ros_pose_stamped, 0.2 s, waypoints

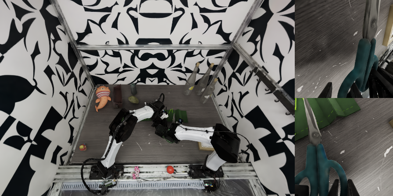R 225 -137 67, 47 -35 -81, -56 -82 3, 11. L 256 -75 54, -33 -57 -75, -27 -71 65, 25. Camera -122 73 905, 62 -2 -78, -1 -100 1
right_pose: {position: {x: 0.2255, y: -0.1375, z: 0.0675}, orientation: {x: 0.910, y: -0.277, z: 0.289, w: 0.106}}
right_gripper: {position: 0.0113}
left_pose: {position: {x: 0.2565, y: -0.0751, z: 0.0543}, orientation: {x: 0.917, y: -0.189, z: -0.110, w: 0.334}}
left_gripper: {position: 0.0251}

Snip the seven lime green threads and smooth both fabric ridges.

right_pose: {position: {x: 0.2234, y: -0.1360, z: 0.0653}, orientation: {x: 0.915, y: -0.268, z: 0.282, w: 0.106}}
right_gripper: {position: 0.0000}
left_pose: {position: {x: 0.2574, y: -0.0788, z: 0.0621}, orientation: {x: 0.904, y: -0.211, z: -0.102, w: 0.358}}
left_gripper: {position: 0.0286}
